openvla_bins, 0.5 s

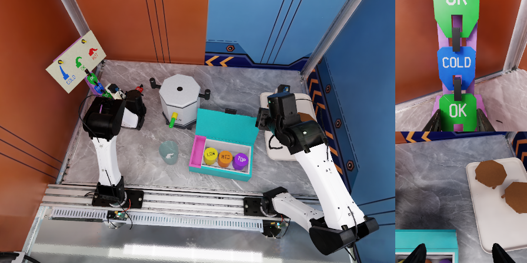R 257 -54 752, 11 -29 95, 98 17 -6, 67. L -414 -162 995, -88 -40 26, 48 -78 41, 37. Camera 913, 2 -46 -89

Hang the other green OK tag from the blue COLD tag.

128 128 128 128 128 128 189 122 126 130 128 128 128 91
